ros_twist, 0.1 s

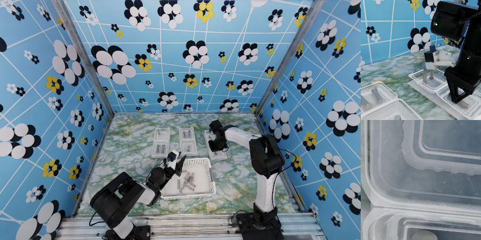R 399 -195 25, 14 2 -99, 12 -99 0, 11. L 301 31 166, 73 -69 0, -69 -73 4, 31. Camera -74 84 878, 66 -7 -75, -10 -99 1

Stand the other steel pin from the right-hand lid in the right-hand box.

right_twist: {linear: {x: 0.014, y: 0.005, z: 0.134}, angular: {x: 0.09, y: -0.33, z: 0.00}}
right_gripper: {position: 0.000}
left_twist: {linear: {x: 0.000, y: 0.000, z: 0.000}, angular: {x: 0.00, y: 0.00, z: 0.00}}
left_gripper: {position: 0.031}
